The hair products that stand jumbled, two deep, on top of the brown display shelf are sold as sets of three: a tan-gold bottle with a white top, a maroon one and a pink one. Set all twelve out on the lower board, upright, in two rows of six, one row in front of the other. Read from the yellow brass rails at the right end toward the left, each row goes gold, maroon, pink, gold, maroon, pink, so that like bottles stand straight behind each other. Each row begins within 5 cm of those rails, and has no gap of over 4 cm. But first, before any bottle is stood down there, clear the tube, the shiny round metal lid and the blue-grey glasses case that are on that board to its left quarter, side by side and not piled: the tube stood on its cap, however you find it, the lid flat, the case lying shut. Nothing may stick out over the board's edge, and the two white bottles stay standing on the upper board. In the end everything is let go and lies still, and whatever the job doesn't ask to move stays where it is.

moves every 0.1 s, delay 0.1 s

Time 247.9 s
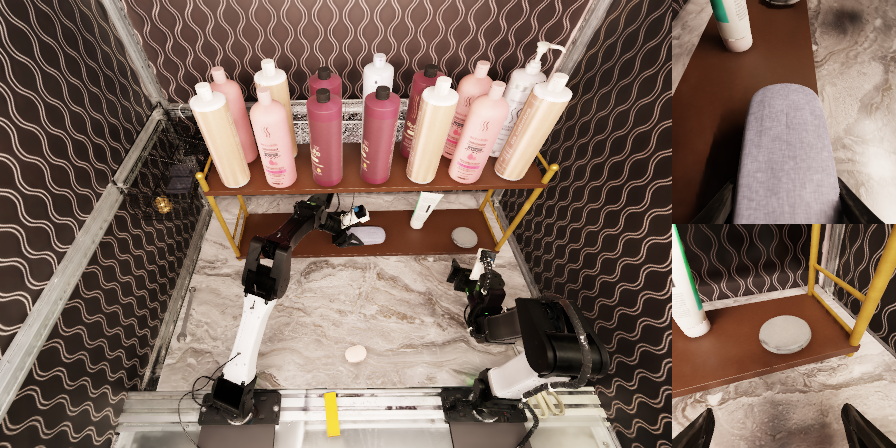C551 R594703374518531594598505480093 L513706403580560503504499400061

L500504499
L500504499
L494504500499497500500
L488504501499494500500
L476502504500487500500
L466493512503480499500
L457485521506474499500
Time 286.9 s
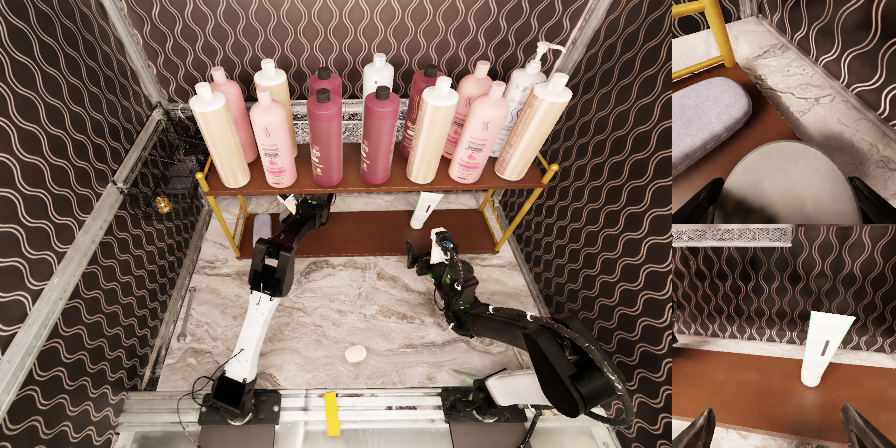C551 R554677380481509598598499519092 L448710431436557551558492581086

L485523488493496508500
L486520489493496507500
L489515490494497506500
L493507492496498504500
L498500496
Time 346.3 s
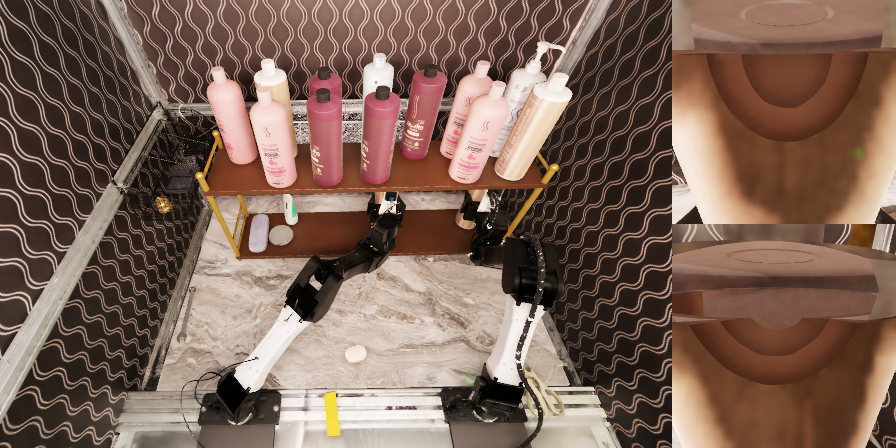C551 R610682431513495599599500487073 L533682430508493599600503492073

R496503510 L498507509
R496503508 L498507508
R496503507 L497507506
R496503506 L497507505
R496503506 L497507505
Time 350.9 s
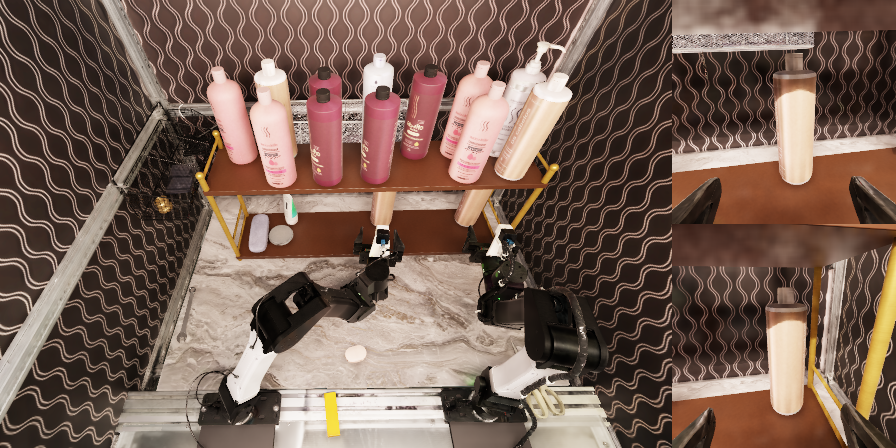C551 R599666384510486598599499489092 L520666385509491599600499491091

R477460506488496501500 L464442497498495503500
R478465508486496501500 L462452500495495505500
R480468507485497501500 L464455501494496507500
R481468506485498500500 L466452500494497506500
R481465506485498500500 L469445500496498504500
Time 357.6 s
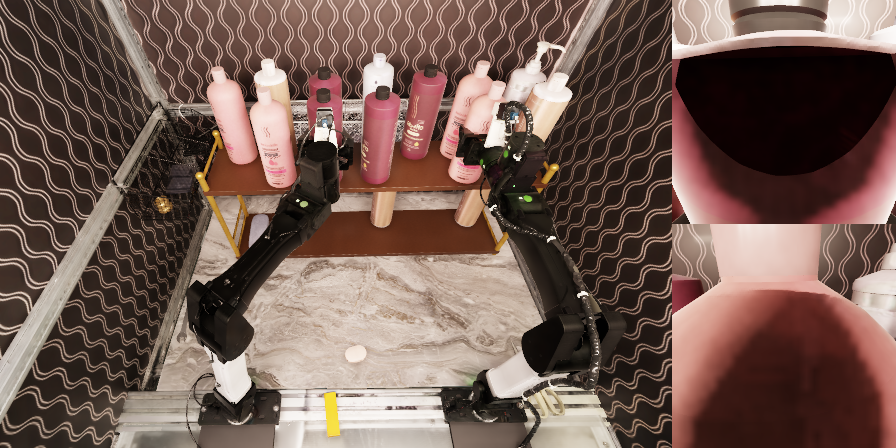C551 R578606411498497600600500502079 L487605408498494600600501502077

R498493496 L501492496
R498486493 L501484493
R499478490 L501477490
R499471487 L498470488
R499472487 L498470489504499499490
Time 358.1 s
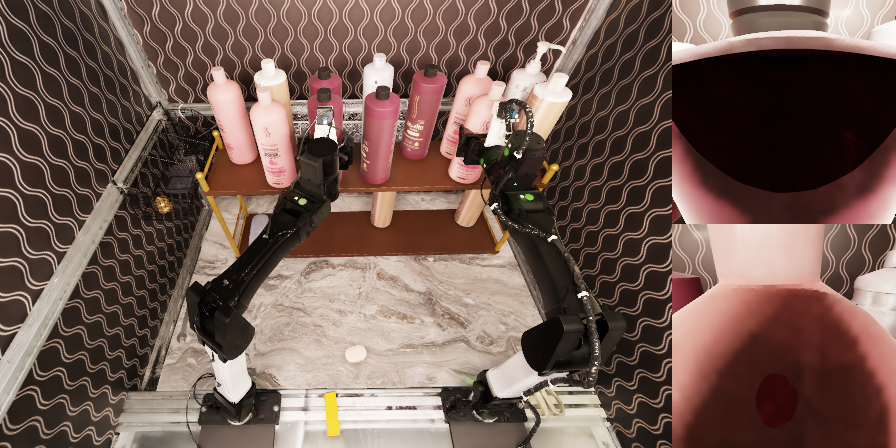C551 R578606411497500600600500503079 L487605408499498600600502501077

R500472487504500500490 L497471490506499498490
R500471488506500500490 L496471491508499496490
R501471489507500500490 L495470492509499496490
R501471489507500500490 L495471492509499496490
R501471489507500500490 L495471492508499496490
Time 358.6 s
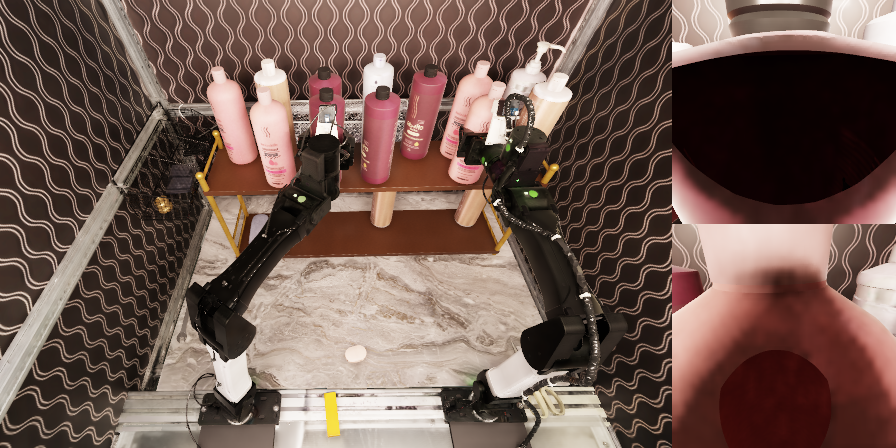C551 R578606410497505600600499503079 L487605407500501600600504500077

R501471490508500500490 L495471492508499496490
R501472491508500500490 L495472492508499496490
R501472492509500500490 L495472493509499495490
R500472492509500500490 L494472494509499494490
R500473493509500500490 L494473495508499493490
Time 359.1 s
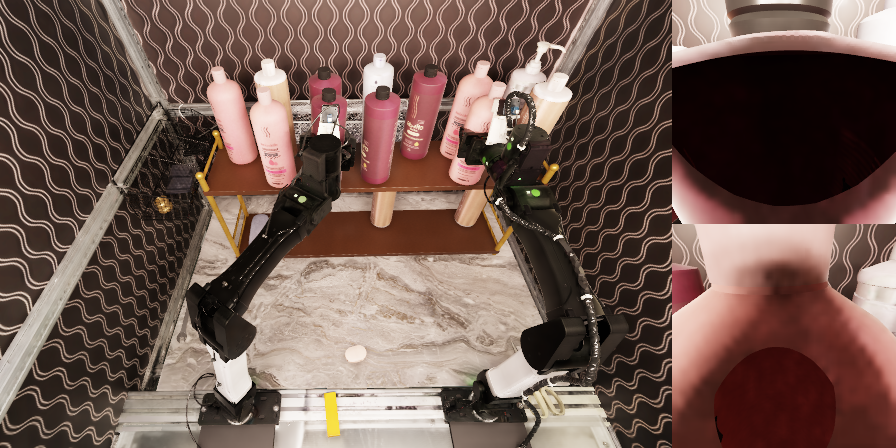C551 R578606410497507600600499503079 L488605406500502600600507500077

R500473493509500500490 L494473495508499493490
R501474493509500500490 L494475495508499494490
R501476494509500500490 L496482496506499495490
R501479494508500500490 L497489497504500496490
R500482494507500500490 L498494498
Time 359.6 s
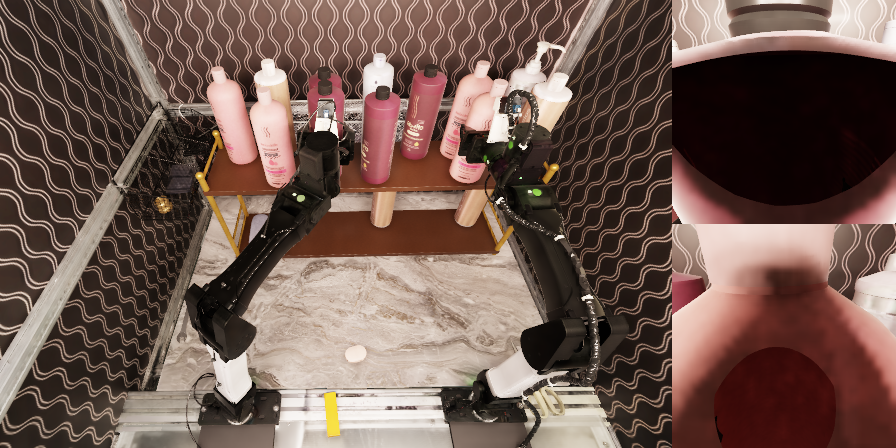C551 R577604409497504600600499503079 L487599406499496600600503502077

R500484495506500500490 L499496498
R500487495505500501490 L499498498
R501490497504500501490 L500499498
R500493499503500501490 L499499498
R500496501 L499500498
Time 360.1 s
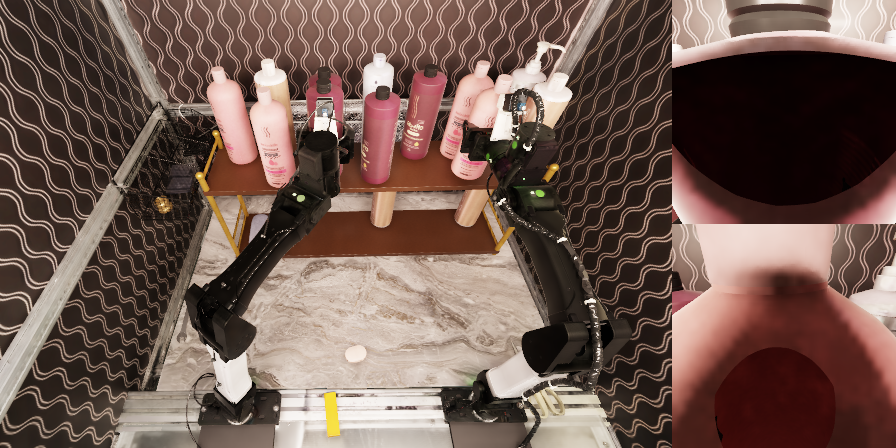C551 R578601408497500600600499503079 L487598406498495600600501502077

R500498502 L499499498
R500498502 L499499498
R500498502
R500498502
R500498502 L501503500
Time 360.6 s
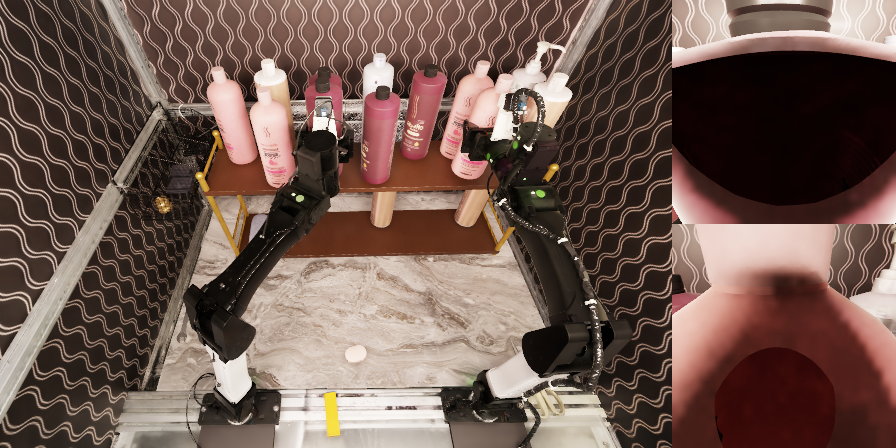C551 R578600408497500600600499503079 L486597405498494600600500502077

R500498502 L502504501
R500498502 L502505501
R500498501 L502505502
R500498502 L502505502
R500498502 L501505502
R500498489 L502505489
R500498477 L502505476
R500498462 L501503463
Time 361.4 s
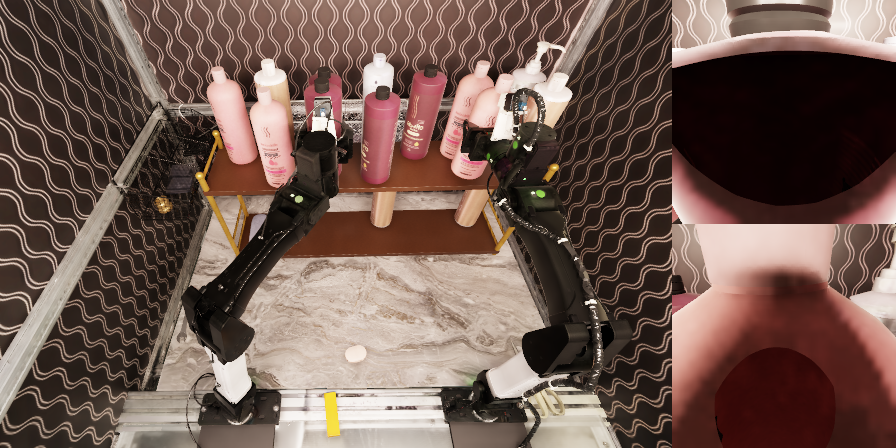C551 R578601407496500600600499504079 L486598404499495600600501501077

R501495452 L500495454
R501492448 L496489451503498498490
R501494461 L492488464504497498490
R499507466 L491494468503495498490
R497523470496500499490 L493503468502495500490
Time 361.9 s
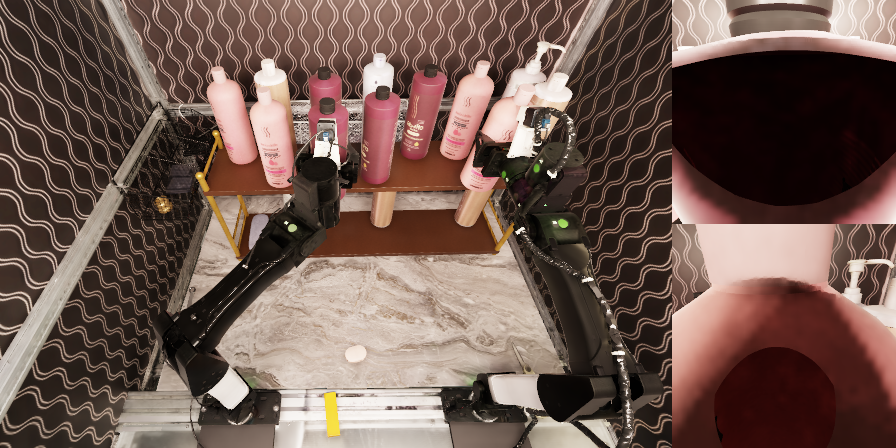C551 R579595389497494600600500503079 L489597386504495600600501496077

R496537470493500499490 L495514465500495501490
R497534480493500499490 L498515474499496503490
R497539490494500499490 L499524485499500502490
R496546498496499499490 L497534494499504502490
R494558502496497499490 L496548497498506503490
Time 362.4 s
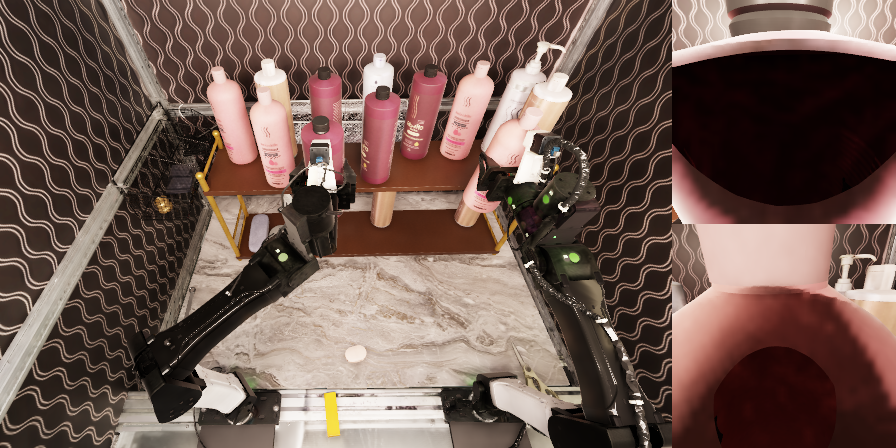C551 R578602376495495600600500505079 L486601372503493600600499497077

R493548505496497499490 L500540501498506503490
R493541507498497499490 L504537505499508501490
R492533506502497500490 L506535507501510499490
R491534505504496500490 L503540508501511499490
R492528504504496500490 L502532507501509499490
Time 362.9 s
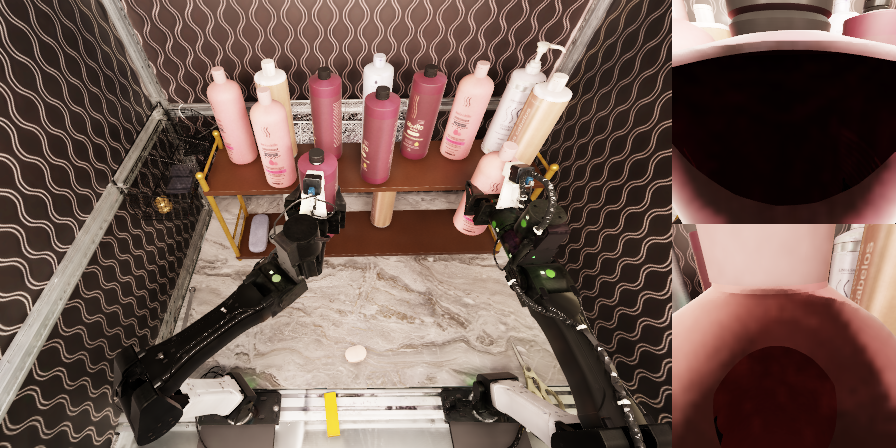C551 R577621378493502600600499507079 L483617371510496599599502490076

R491530505503496500490 L503531508501509498490
R491531505504496500490 L504530506502510497490
R491536504504496500490 L502534506503511497490
R492530503503496500490 L502526505503509497490
R491531503503496500490 L502526506503509497490
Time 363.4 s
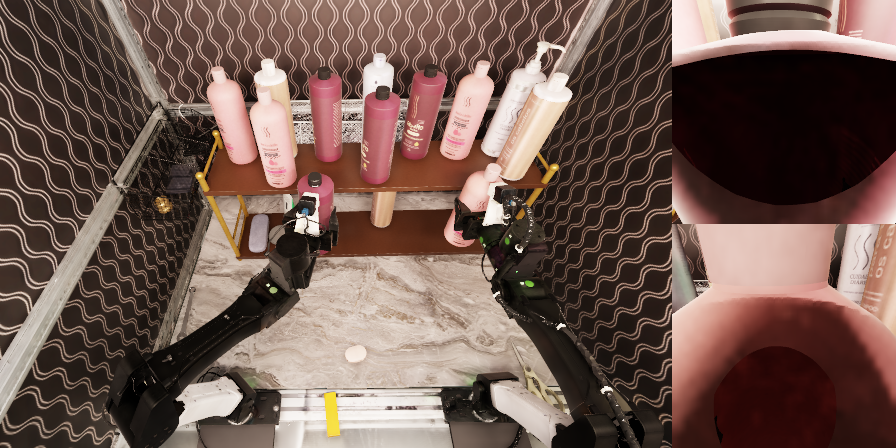C551 R575638379489503599599499511079 L481636373520501598598504480076

R491530504504495500490 L502526506504510496490
R490537506505495500490 L501530506504511496490
R491535506503496500490 L501523506504509496490
R492540507501496500490 L502525506503509497490
R492541506501496500490 L504526507504510496490
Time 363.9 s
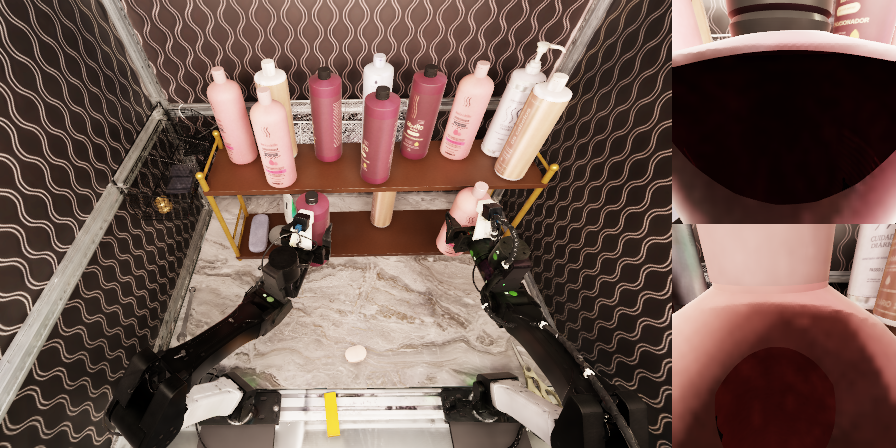C551 R573650380485501599599499515079 L479650374530502595595502470076

R491543506502496500490 L503535508504511497490
R492536505502496500490 L503533508502509498490
R492536504501496500490 L503535507502509499490
R492532502503496500490 L503528506503509498490
R493529502503497500490 L502523506505509497490
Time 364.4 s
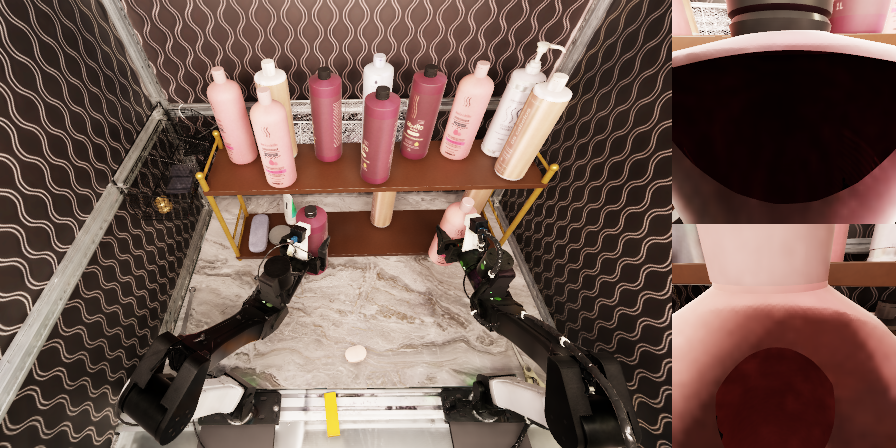C551 R571663381481502598598499519079 L477663375538503592592501462076

R494529501502497500490 L501520506505507497490
R494526500502498500490 L502516504505506497490
R495517498502498500490 L503508503505505497490
R496516498 L502505503505504497490
R496515497 L501505503504503497490
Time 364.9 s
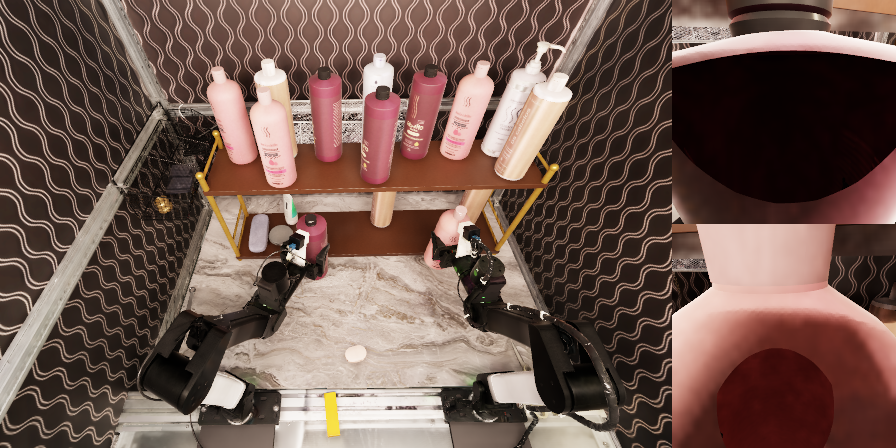C551 R570671383479500598598499521079 L477671376545502589589500455076

R496518497 L499509503503502498490
R495523497498498500490 L499514503502502499490
R495525497497498500490 L498517503
R495526497497498500490 L498517504500502500490
R496524496497498500490 L498515503
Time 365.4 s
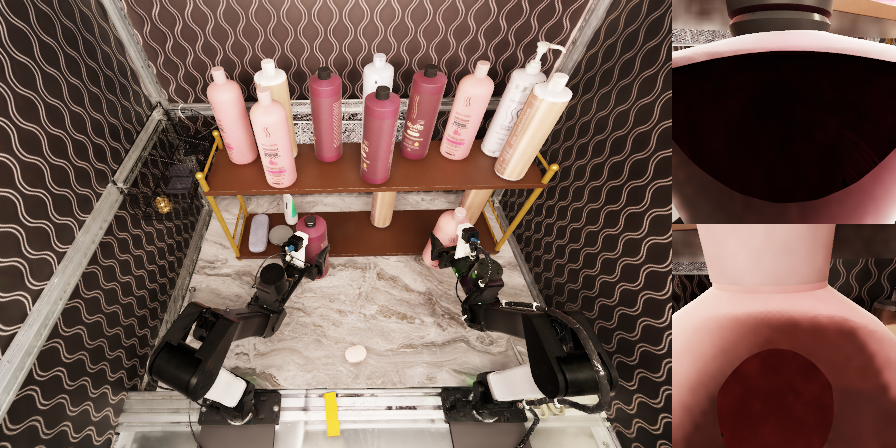C551 R569673383478497598598499522079 L477673376548499588588499452076

R496521495497498500490 L499511503
R497517495 L499508502
R497515495 L499508502
R498516495 L499508502
R499517495497500499490 L498509502
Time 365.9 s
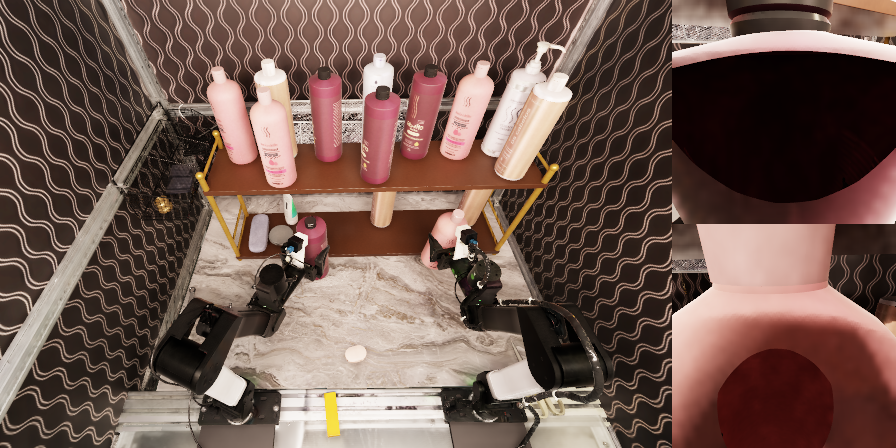C551 R568674383477496597597499523079 L477674377549499587587499451076

R499516496497500499490 L498510502
R499510498 L498509502
L499505501
R499494500
R499493500 L500495500503500499490
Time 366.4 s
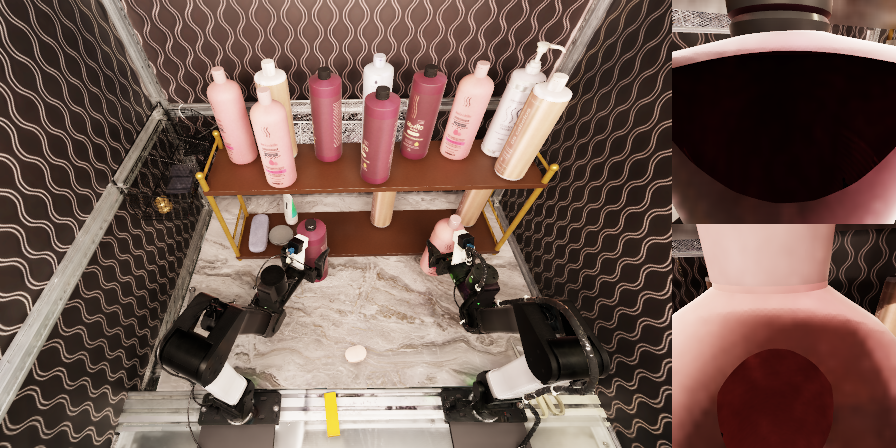C551 R568680382476501597597500524079 L477678377549501587587499451077

R500493500 L500494500503500499490
R500493500 L500494500503500499490
R500493500 L500494500
R500494500 L500494500
R501494500 L500495500
R501493500 L500495500
R501494500 L500495500
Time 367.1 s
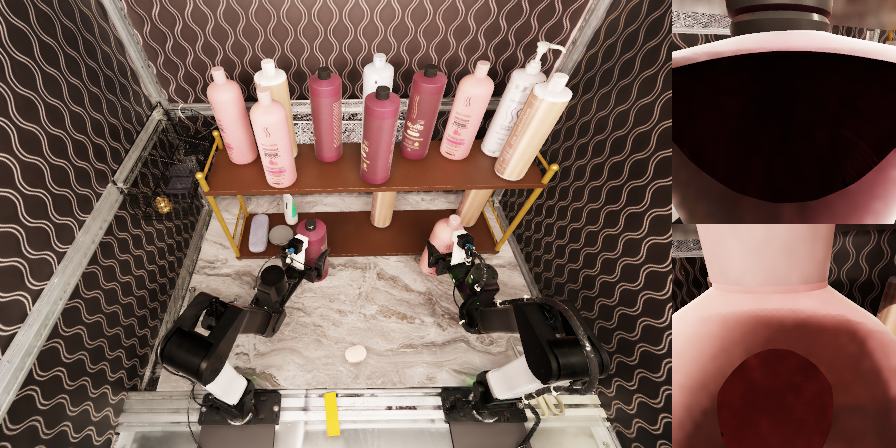C551 R568680382476501597597500524079 L477678377549501587587499451077

R500494500 L500494500
R500494500 L500494500
R500494500 L500494500
R499494509 L505494509503500498490
R496493518 L511493519503500498490
R494492530 L517492531504500498490
R492488538504500501490 L523484540506500497490
R492486542504500501490 L525479543507500496490
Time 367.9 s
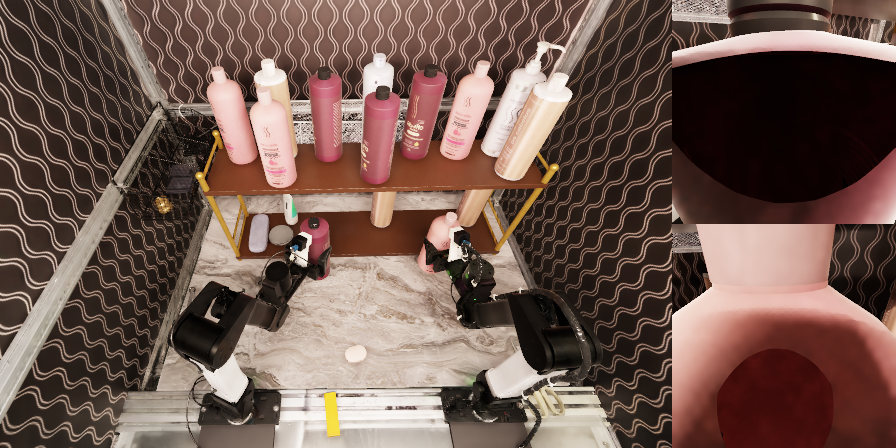C551 R566681387475502597597500525079 L479681383549502587587499451077

R492488543504501501490 L525479542507500496490
R492492543 L526482541506500497490
R492495543 L526486540504500498490
R495497532 L520489531
R495498531 L519492531
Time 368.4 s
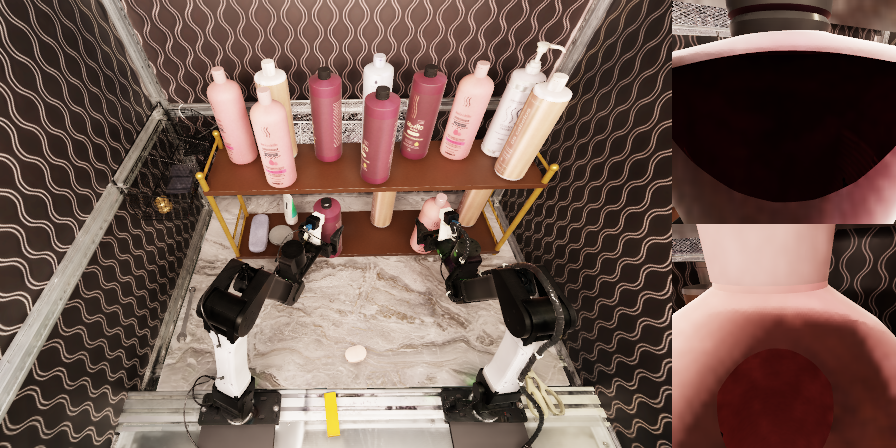C551 R563679403475498597597499525079 L488678399550495586587499450077

R495498533 L520493534
R495498530 L518494530
R494498533 L520494532
R493498534 L522493534
R494497531 L520492530
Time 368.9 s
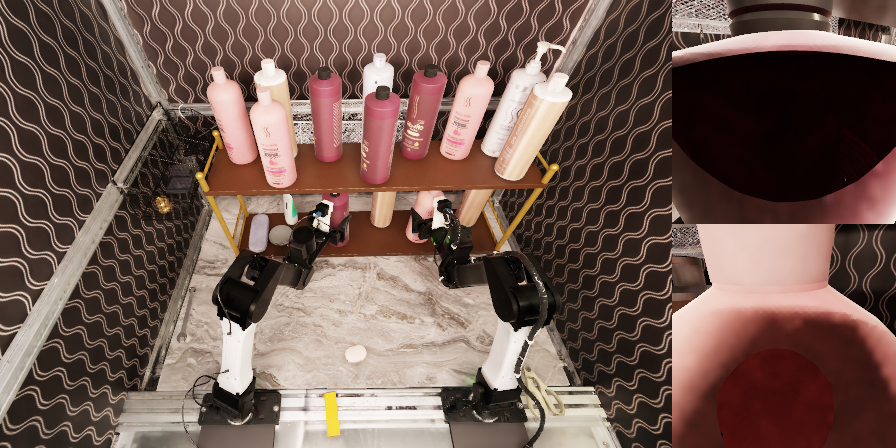C551 R560679415475498597597499524079 L495679412550495586586499450077

R493497532 L521491532
R493498533 L521491533
R494497530 L519490530
R495500528 L518492528
R496502524 L517494524
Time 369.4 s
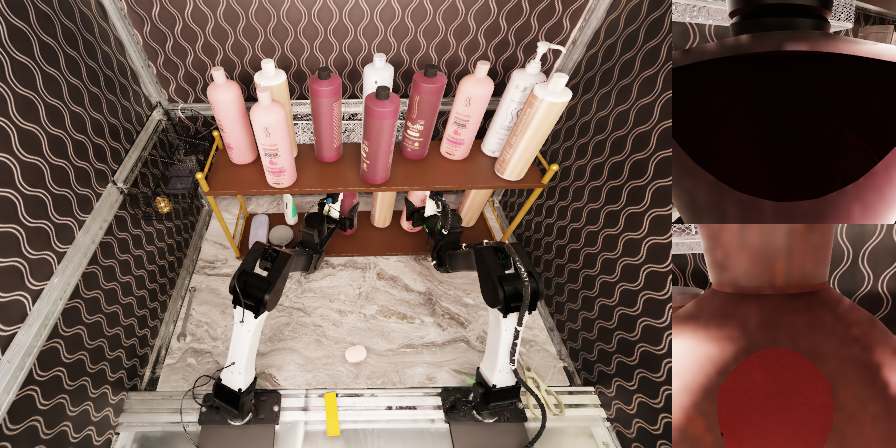C551 R558680425475498597597499525079 L501679423550495586586499450077

R496503525 L517493525
R496502522 L515492521
R497502515 L511494514
R498501509 L509494508
R498499506 L507493505
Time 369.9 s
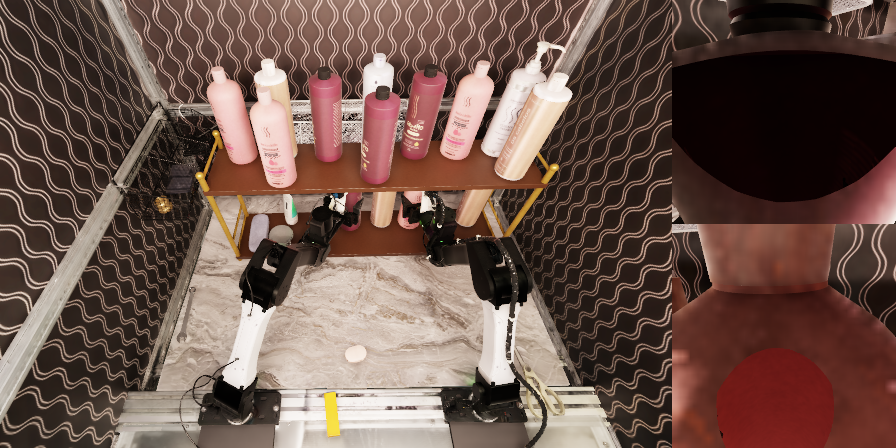C551 R557684432476500597597499524079 L505683430550497587587499450077

R499498506 L507494505
R499500506 L507497505
R499503506 L506500505
R499505506 L506503504
R499505506 L506503503
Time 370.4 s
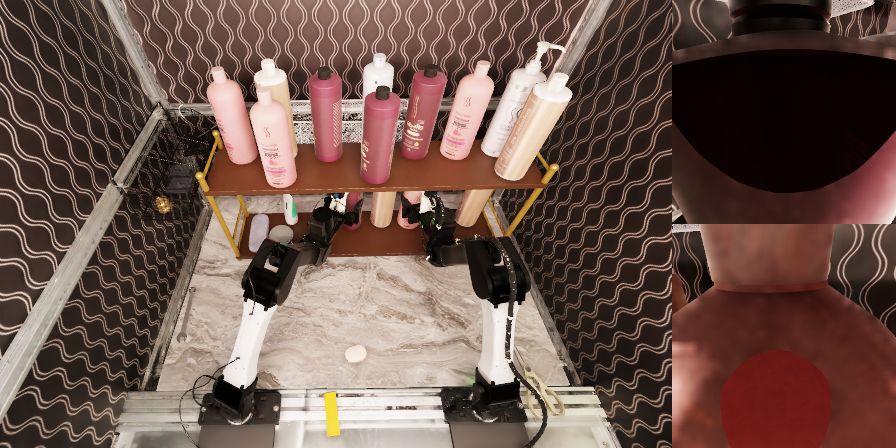C551 R557684432476498597597499524079 L505683431550495586587499450077

R499506506 L506503503
R499506505 L506503503
R499506505 L506503503
R499506505 L506503503
R499506505 L506503503
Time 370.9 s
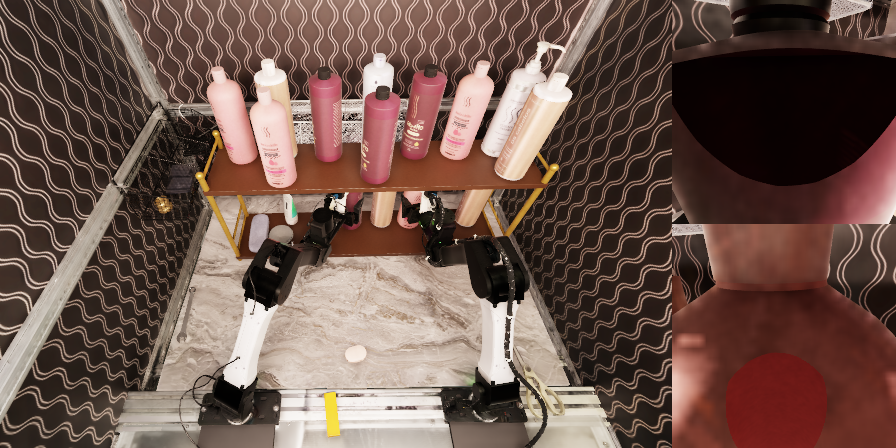C551 R556684433476496597597499524079 L505683431550493587587499450077

R499506504 L505503502
R500506502 L504503501
R500506501 L503503500
R500506501 L502503500
R500506501 L502503499
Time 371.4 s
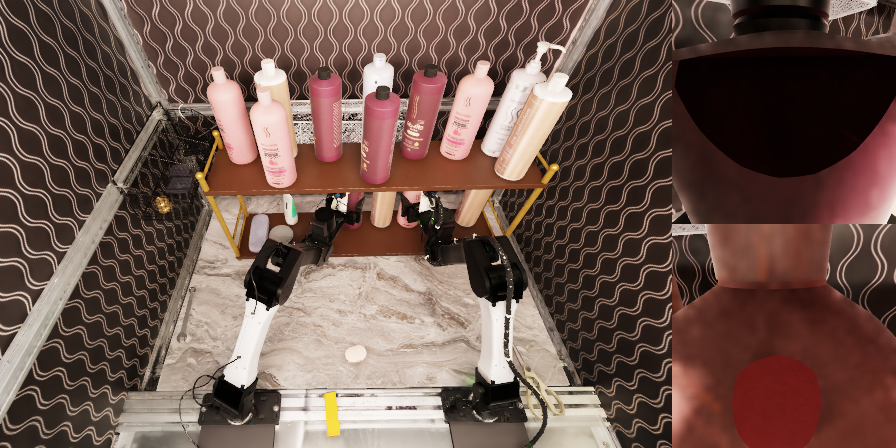C551 R556684433476496597597499524079 L506683432548494587587499451077

R500505500 L502503499
R500505500 L502503499
R500505500 L501503499
R500505500 L501503499
R500505499 L501502499
R500505499 L501503499
R500505499 L500503500
R500505499 L500502500
R500505499 L500502500
R500505499 L500502500
R500505499498500500515 L501502499499500500516
R500505499498500500515 L500502500499500500516
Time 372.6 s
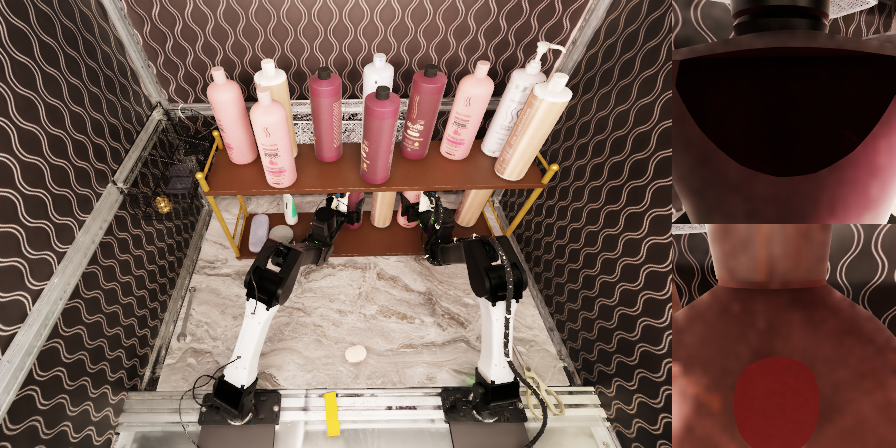C551 R556684434476496597597499524079 L506683432548494587588499452077

R500505499498500500513 L500502500499500500514
R500511499495500499500 L498514500495500502500
R500514499494500499500 L495522501493499504500
R500514499494500499500 L495523501492499504500
R503515487494500499500 L491523490493499503500
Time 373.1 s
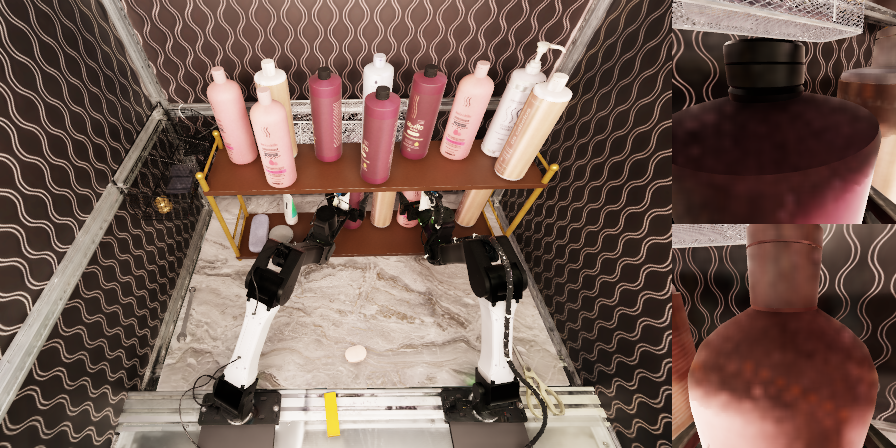C551 R556682434476494597597499524092 L508679432549489586587500451091

R505514475495500499500 L486521479494500503500
R508512462497500499500 L481514469497500502500
R510502458 L479500465
R511494456504500500500 L478491464504500498500
R509489471505500501500 L484486476505500497500
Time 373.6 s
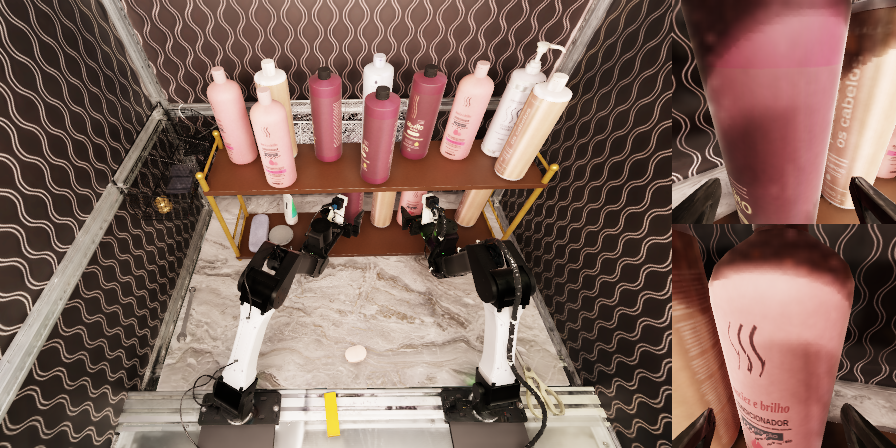C551 R558690422476503597597500524092 L502689421549500587587499451091

R510488471506500501500 L483486477506498497500
R511489467505500501500 L480488473505496498500
R513494456503500500500 L475493465503494498500
R510491468504500500500 L481491476504495498500
R511488470505500500500 L480487477505494498500
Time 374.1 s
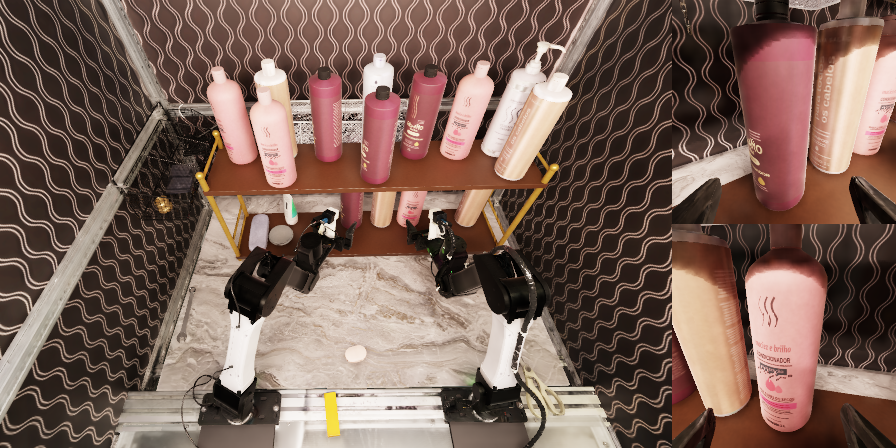C551 R560689408476502597597499524092 L496688409548499588588499452091

R510488466504499500500 L478490474504493498500
R511492456 L474494465502492499500
R509491468503499500500 L481492476503493498500
R502482473504500500500 L482490476504493498500
R497478474503501500500 L479491473504493498500
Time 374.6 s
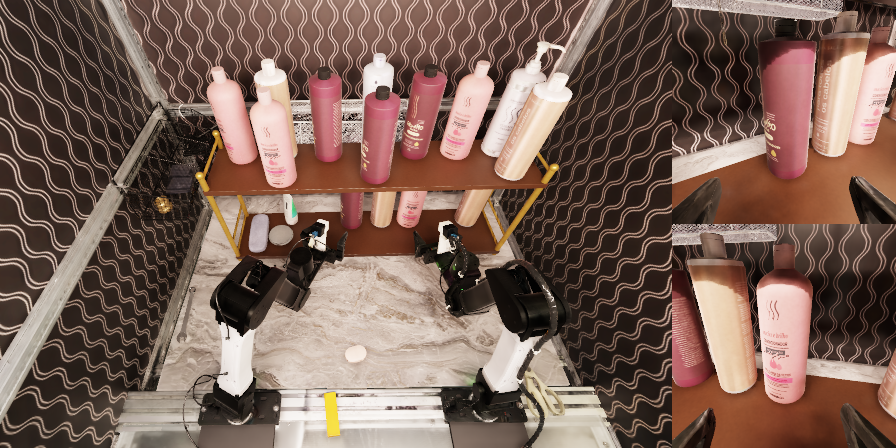C551 R563685395476499597597499524092 L488686397543498590590499457091

R494474467 L474495464502492499500
R484463474501503500500 L470476468503490499500
R476460483498505500500 L467458473503488499500
R472461493495507499500 L467442485503488499500
R473462502493509498500 L468443494499488501500
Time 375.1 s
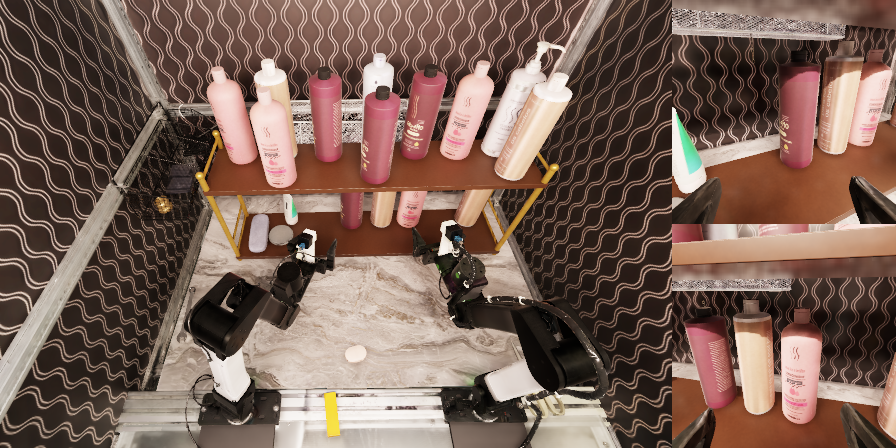C551 R555665384476489596597500525092 L479675384535493593594498465091

R475463506492510497500 L471455502494488504500
R476467507491511496500 L472464508490488505500
R475467506491511495500 L472466510489488506500
R475465505492511495500 L472466509488488506500
R475461504493510495500 L473464508489488506500
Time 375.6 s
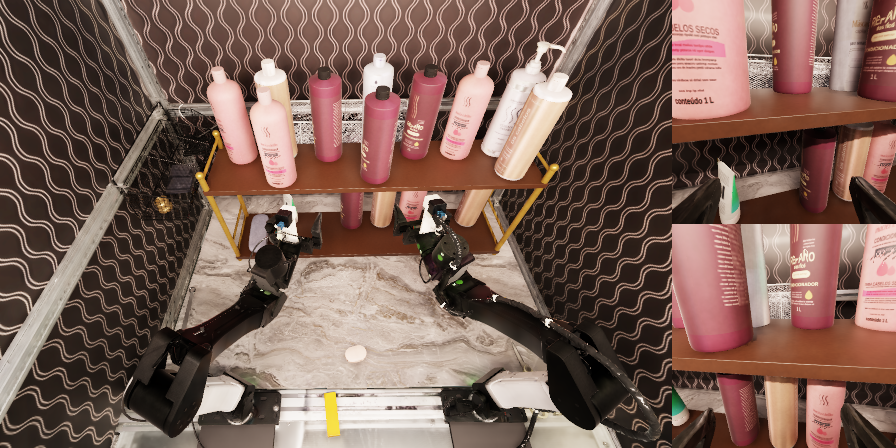C551 R540641384481488598598502519092 L469645382524487596597497475091

R475460504494510495500 L473463508489488505500
R473463507493510494500 L472462507489488505500
R469468509493510493500 L471461507489488505500
R468471510492511492500 L474459508490489505500
R468470510493511492500 L477458509491490504500
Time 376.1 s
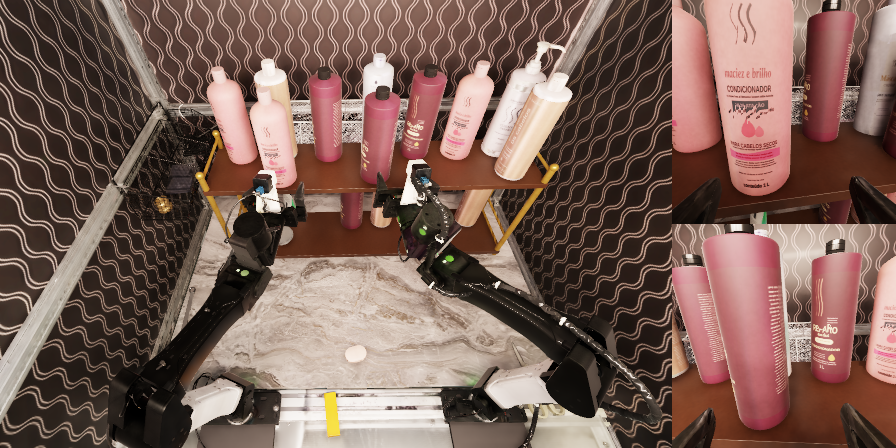C551 R527615383489486598599505512092 L460620382512490599599497487091

R474476512493509492500 L484468511491492504500
R479484514494507492500 L490480515490494504500
R488502513493505491500 L496504516489496505500
R491514511493503491500 L498518516489497505500
R493520508494501492500 L498523513491497504500
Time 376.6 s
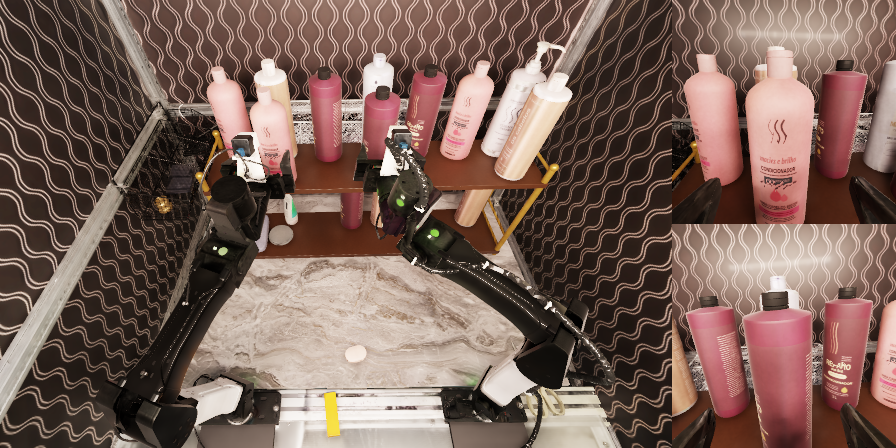C551 R519600385497488599600503504092 L455602383507492599600497493091

R493518508495501494500 L497517512494497503500
R493515507497500495500 L497512511496497502500
R493514507497500495500 L497510510497497502500
R494511506498500496500 L498509509497498502500
R495508504498500497500 L498504505
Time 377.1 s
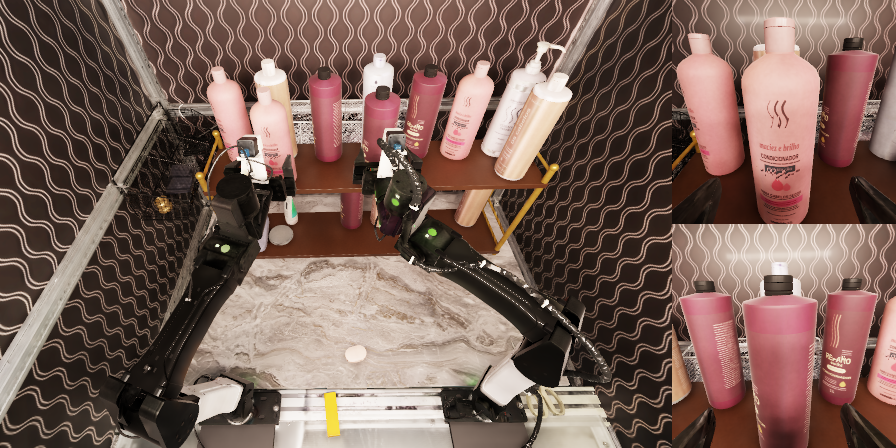C551 R518603386497491600600500503092 L455606385506497600600499494091

R498503502 L498498501
L499495499
R501496499 L500495499
R501496499 L500498499
R501496499
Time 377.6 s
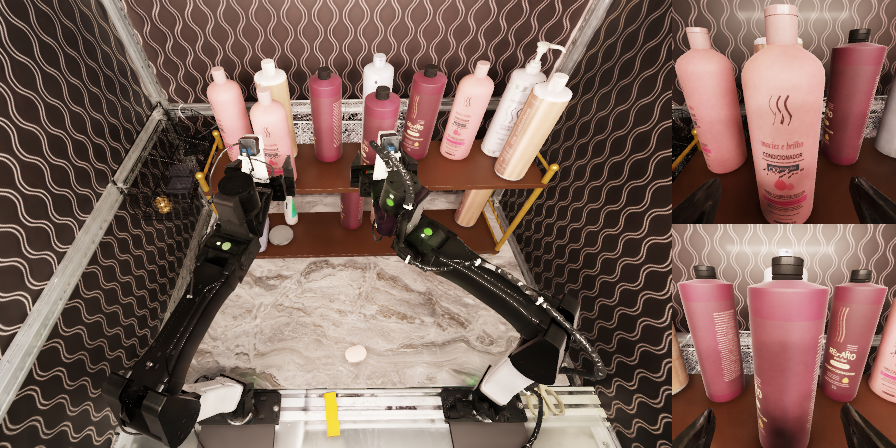C551 R517605387497493600600497503092 L455606386505499600600500495091

R501497500
R501498500
hold
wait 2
R502499511 L501499512
R504500523 L501499524
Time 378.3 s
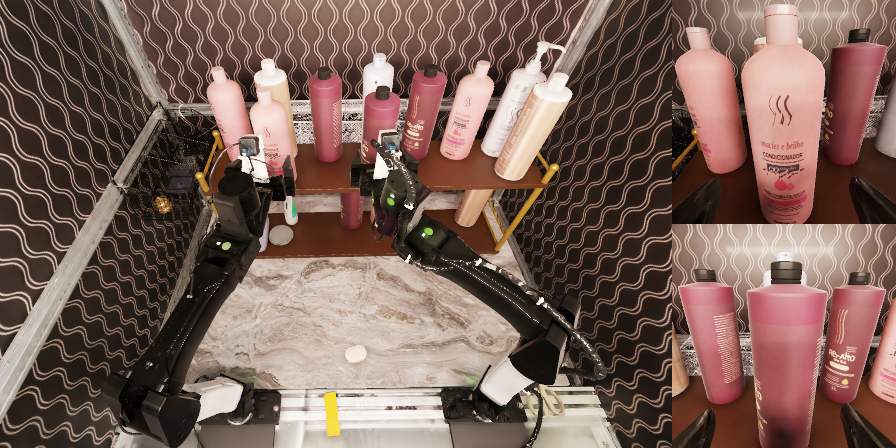C551 R517604387497493600600497503092 L455606386505499600600500495091

R504500535 L503499536
R503505539 L504501539
R499508536 L506501534
R495508528498497499500 L506498526501503499500
R495506521499497500500 L506495518502503499500
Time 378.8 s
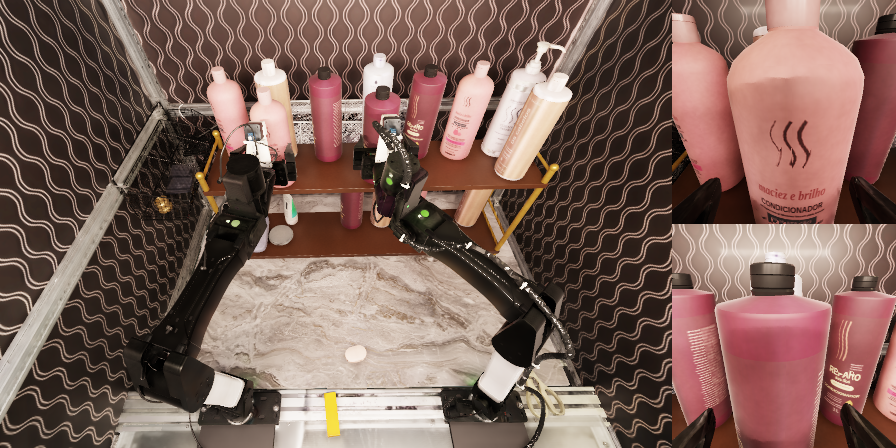C551 R519603399499492600600497501092 L454607399502500600600501498091

R497505517 L506494515502503499500
R498504516 L505496514502503499500
R499504515 L505499514
R499505514 L505501513
R499506513 L506501513
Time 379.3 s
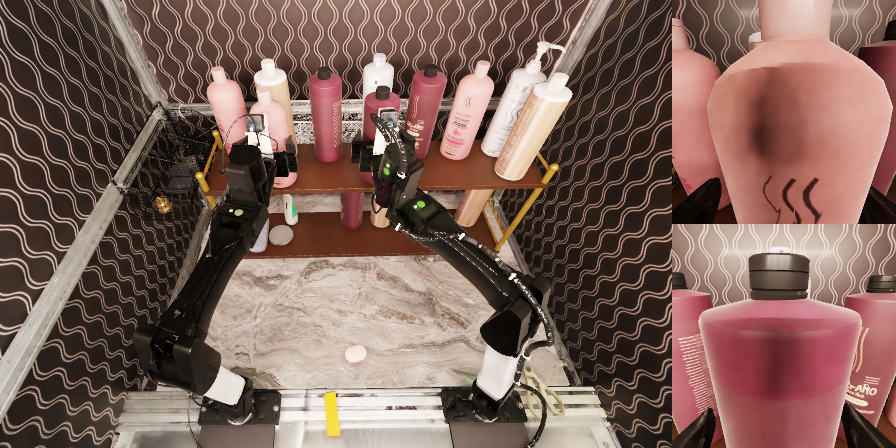C551 R518603404498491600600497502092 L454606404502499600600500498091

R498506513 L505499512
R498506514 L505499512
R499507511 L504499509
R500507508 L504501507
R500507506 L504501505
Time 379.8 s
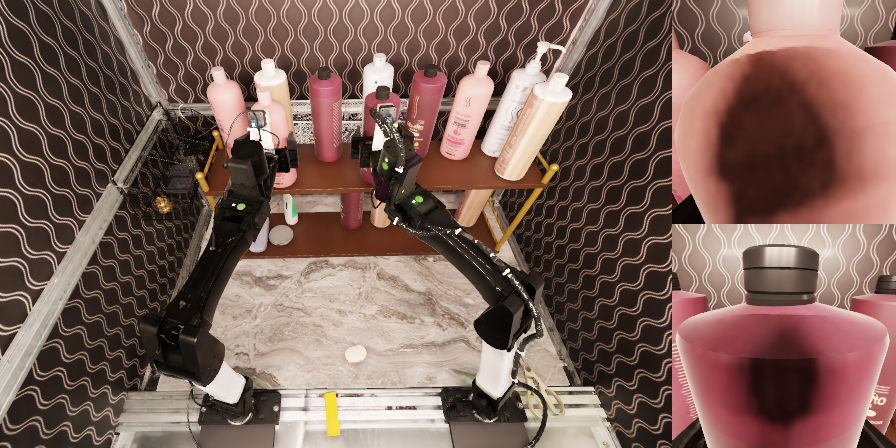C551 R518603408497491600600497502092 L454606408503499600600500497091

R499506505 L504500504
R499506505 L504501504
R499506505 L505501504
R499506504 L504501503
R500504503 L503501502
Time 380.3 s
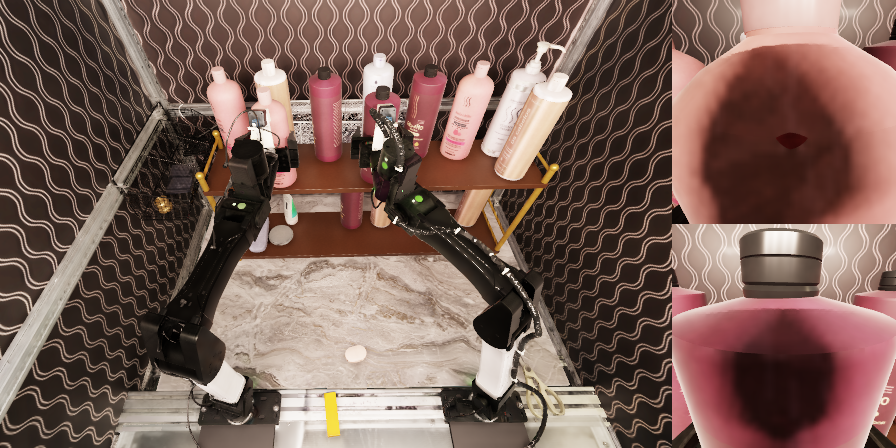C551 R517604409497492600600498503092 L455607408504499600600500496091

hold
hold
hold
hold
hold
